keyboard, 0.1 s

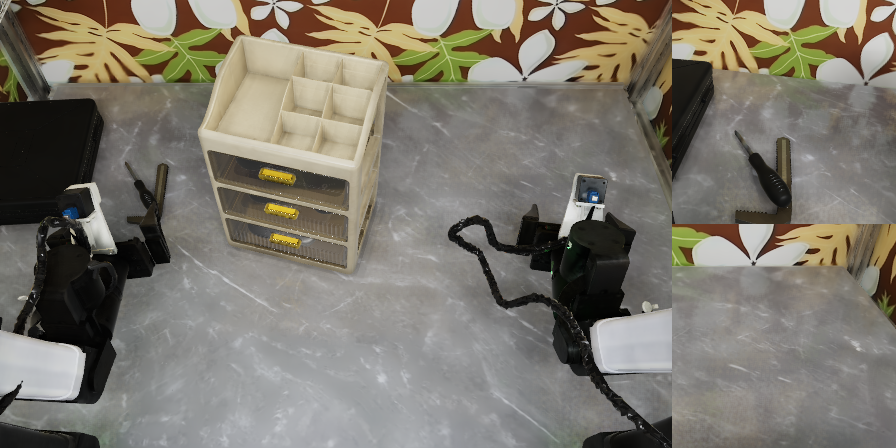R 332 676 484, 25 29 92, 97 -10 -23, 95. L -297 653 470, -6 15 99, 99 -9 7, 95. Camera 779, 0 82 57, 100 0 0

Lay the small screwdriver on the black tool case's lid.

L> a1 f5 w6 k3 q1 l1 x20
